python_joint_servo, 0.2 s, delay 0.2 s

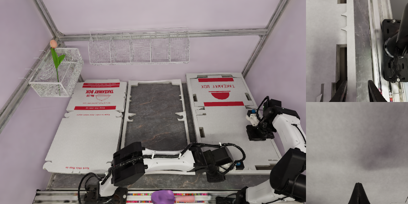R joints -16 92 73 -67 -2 -22, 288 -386 116, 8 0 -100, 8 -100 0, 0. L joints -76 117 92 -28 7 9, 114 -213 102, 2 -59 -81, -100 -5 2, 35. Camera -93 46 876, 60 8 -79, 9 -100 -3
right.servo_j([-0.279, 1.602, 1.270, -1.164, -0.027, -0.383])
right.gripper.move(0.000)
left.servo_j([-1.318, 2.047, 1.602, -0.496, 0.120, 0.157])
left.gripper.move(0.035)

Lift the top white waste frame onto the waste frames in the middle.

left.servo_j([-1.310, 2.059, 1.643, -0.507, 0.093, 0.145])
left.gripper.move(0.034)
